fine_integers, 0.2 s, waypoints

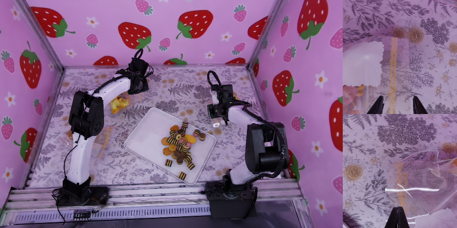R 365 -282 88, 56 4 -83, 15 -99 5, 2. L 512 88 89, 52 -1 -85, 20 -97 13, 37. Camera -182 -36 913, 54 -4 -84, -4 -100 2
36513,-28152,8798,29844,2552,9231,231,51159,8769,8912,29351,3479,8309,3692

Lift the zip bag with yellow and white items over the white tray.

36860,-28241,9180,29688,2600,9429,0,51151,8788,8918,29353,3483,8321,3661
